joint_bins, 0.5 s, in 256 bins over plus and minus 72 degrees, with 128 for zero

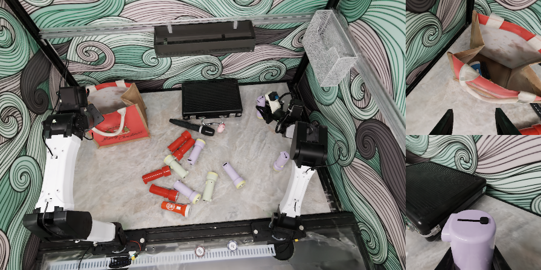R joints -17 129 72 33 -49 -20, 551 -334 76, 79 55 -27, 58 -82 3, 35. L joints 1 87 97 -62 -16 -30, 380 358 302, 60 29 -75, 55 -82 13, 46. Camera -111 -27 979, 50 -2 -87, -7 -100 -2

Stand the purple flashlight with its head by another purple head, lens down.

127 143 133 150 131 144 0 128 128 128 128 128 128 126
